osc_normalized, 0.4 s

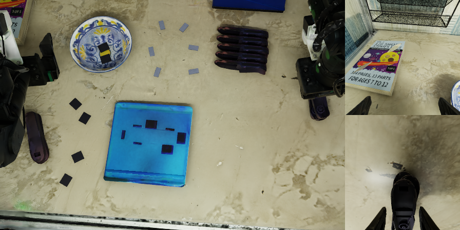R 318 -231 35, 0 0 -100, 16 -99 0, 45. L 395 317 87, 91 6 -42, 7 -100 1, 92. Camera 3 2 860, 31 4 -95, 1 -100 -4

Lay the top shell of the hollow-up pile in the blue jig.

[-0.004, 0.001, 0.001, 0.001, -0.002, 0.003, 1.00, 0.000, 0.000, 0.000, 0.000, 0.000, 0.000, -1.00]
